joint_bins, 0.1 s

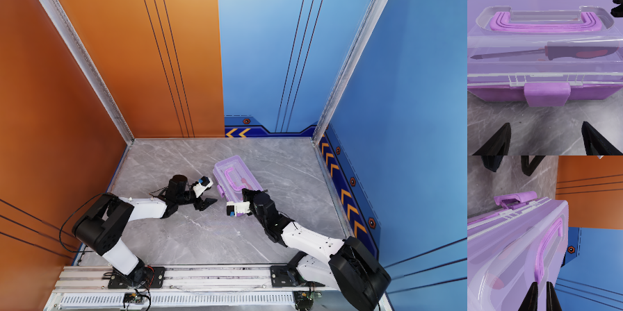R joints 39 66 22 22 12 -79, 294 -114 143, 84 40 -36, 36 7 93, 10. L joints -28 97 38 25 31 18, 319 37 78, 38 -79 -48, -90 -45 2, 73. Camera -131 -65 883, 65 0 -76, -1 -100 0

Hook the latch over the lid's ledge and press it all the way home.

127 129 127 130 127 128 26 127 129 131 126 127 128 163
